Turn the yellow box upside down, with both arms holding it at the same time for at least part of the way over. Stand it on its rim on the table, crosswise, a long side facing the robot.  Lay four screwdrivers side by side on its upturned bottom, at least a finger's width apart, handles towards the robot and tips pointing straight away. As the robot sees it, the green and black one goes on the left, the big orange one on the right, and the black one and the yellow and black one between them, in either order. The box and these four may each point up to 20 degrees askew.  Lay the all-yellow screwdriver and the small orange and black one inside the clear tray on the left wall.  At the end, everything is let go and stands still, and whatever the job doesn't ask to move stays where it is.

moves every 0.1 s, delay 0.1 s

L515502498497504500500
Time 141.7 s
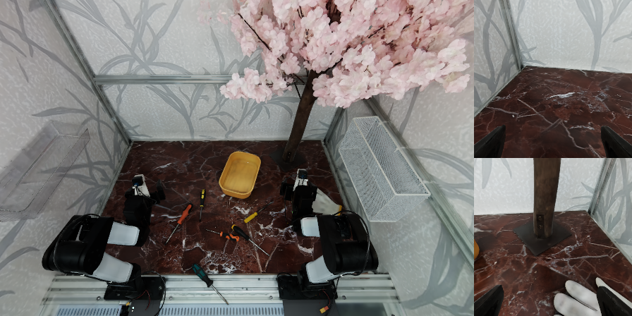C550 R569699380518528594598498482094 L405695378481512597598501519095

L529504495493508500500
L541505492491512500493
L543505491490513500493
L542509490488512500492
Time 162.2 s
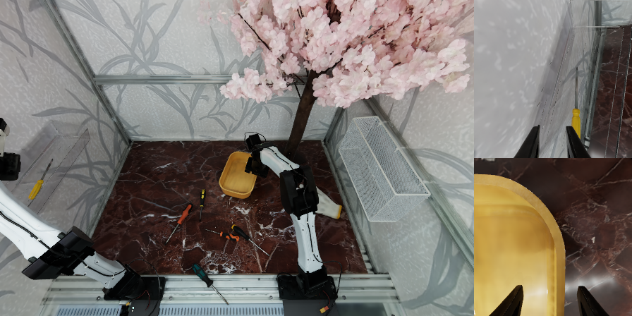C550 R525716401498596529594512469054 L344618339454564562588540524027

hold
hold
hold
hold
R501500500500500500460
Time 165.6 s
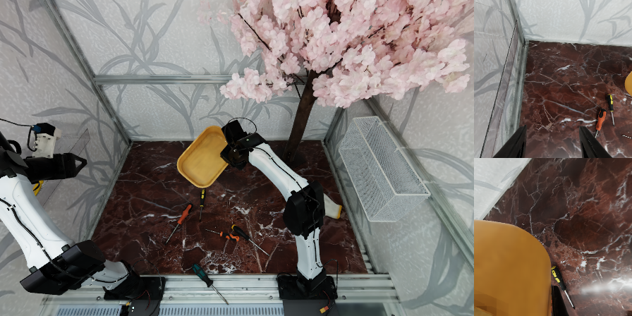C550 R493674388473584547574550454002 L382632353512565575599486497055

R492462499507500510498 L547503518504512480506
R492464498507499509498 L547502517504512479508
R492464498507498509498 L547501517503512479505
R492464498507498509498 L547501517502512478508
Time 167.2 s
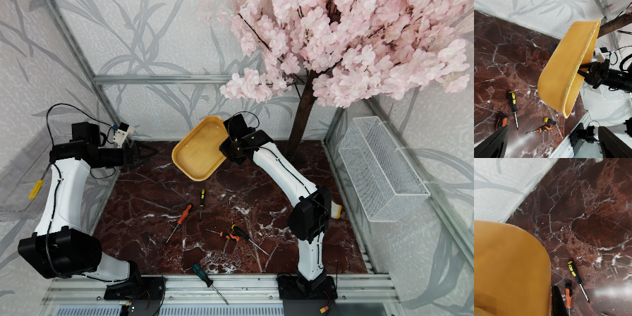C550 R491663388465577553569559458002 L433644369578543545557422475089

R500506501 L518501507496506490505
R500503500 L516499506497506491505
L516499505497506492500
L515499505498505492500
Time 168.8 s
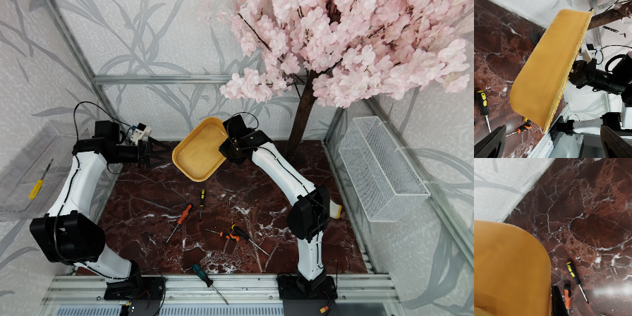C550 R491665388465578552569559458002 L442646372588535534543412479094

L502497500
hold
hold
hold
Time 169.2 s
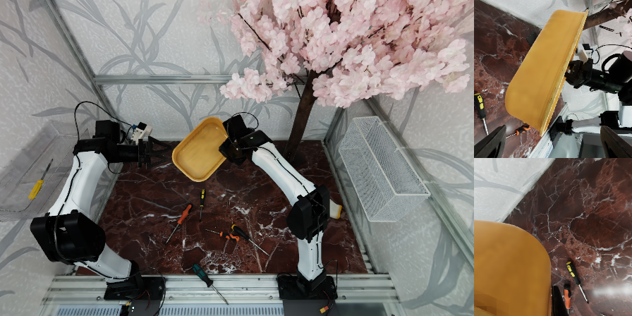C550 R491665388465578552569559458002 L443645373588533533542412477094

hold
L499508502505506499500
L498515506511511498500
L497522509516516496500
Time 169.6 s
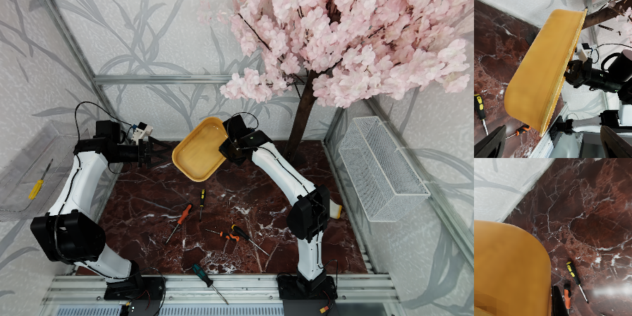C550 R491665388465578552569559458002 L443646373590531531540413472094

L496523510519517495500
L499514507519515495500
L503506504519512495500
L510499501515508496500
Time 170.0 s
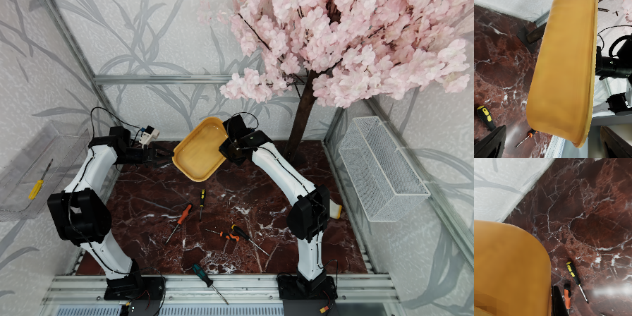C550 R491665388465578552569559458002 L443656377595524520530416456094

L512497501510504498500
L513498501506502498500
L512497500504501499500
L509491500504500499500
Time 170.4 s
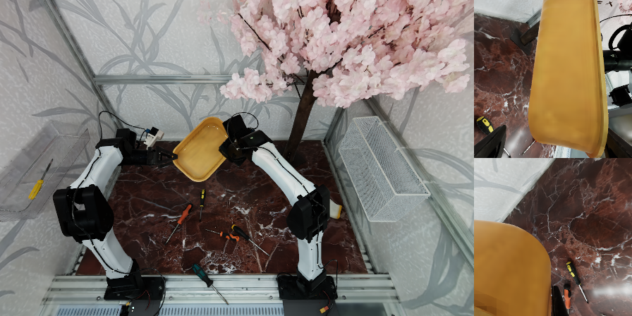C550 R491665388466578552569559458002 L447659378596521517527417450094

L506488500504500500500
L506489500504500500500
L507491499
L507492498
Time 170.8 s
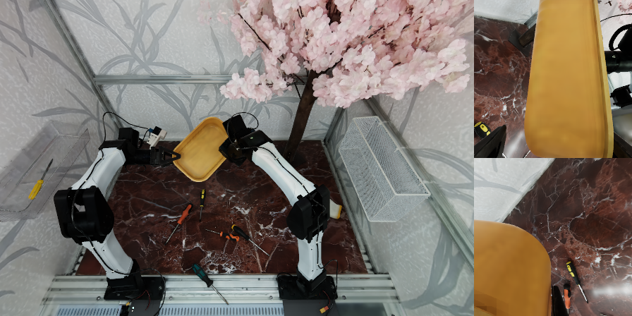C550 R491665388466578552569559458002 L449658379596520517526418449094

L505492498
L502491498
L500492498
L499492497
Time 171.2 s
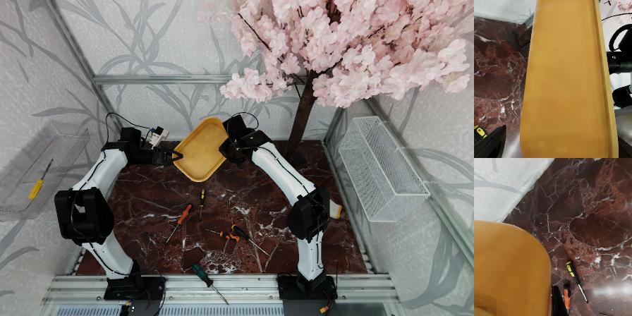C550 R491665388466578552569559458002 L451658379597519517526418448094

L499492497
L499492497
L499493497
L499496498
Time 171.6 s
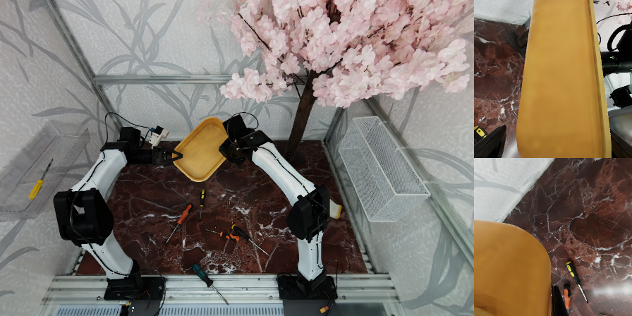C550 R491665388466578552569559458002 L451657378597519518526419447094

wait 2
L499502501
L499502501
L499502501
hold
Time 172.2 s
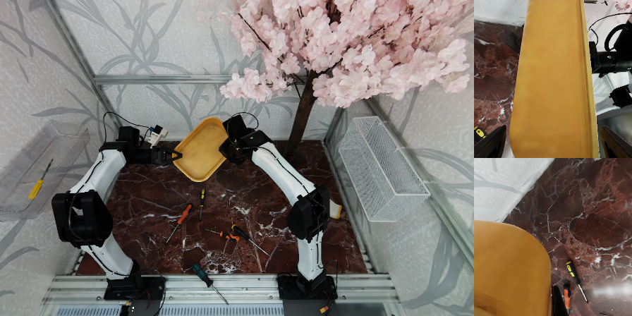C550 R491665388466578552569559458002 L451656378596519518526420446094

L500501501499500500460
L500501501500500500460
L500500501500500500474
L501498500500500498486
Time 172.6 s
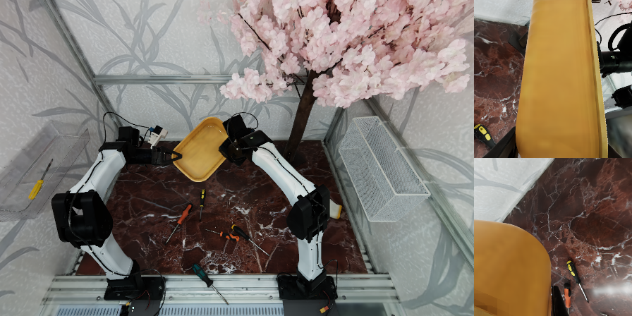C550 R490665388465578552569559458002 L450657378596521519528420447065

L501498500500500498486
L501498500500500498486
R500501501502501504498 L501494500502500502490
R499502502504501507498 L501490499504500506490
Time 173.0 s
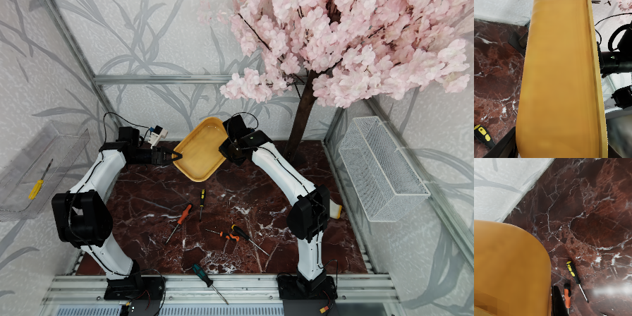C550 R490665388465578552569559458002 L450657378596521519528420447065

R496502503508501514498 L501482499508501513490
R495497505512501519498 L503473498512501518490
R493496506514501522498 L505471497514502521490
R491499506513500522498 L504474495514502522490
